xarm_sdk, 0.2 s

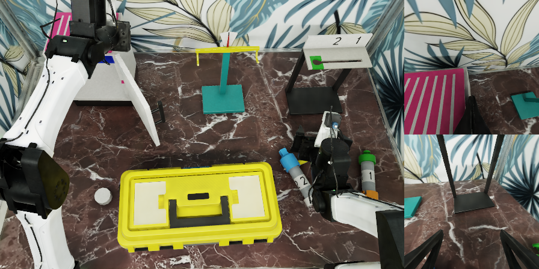R 384 -322 90, 91 -19 -38, -20 -98 3, 95. L 599 205 255, 82 -9 -57, -11 -99 0, 0. Camera -3 -2 843, 45 0 -89, -1 -100 0
right.set_servo_cartesian([384.2, -321.8, 89.8, 175.4, -67.7, -7.0])
right.set_gripper_position(850)
left.set_servo_cartesian([598.5, 204.9, 254.5, -179.9, -55.2, -6.6])
left.set_gripper_position(0)

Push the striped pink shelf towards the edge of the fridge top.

left.set_servo_cartesian([598.4, 213.2, 253.6, -180.0, -55.2, -5.6])
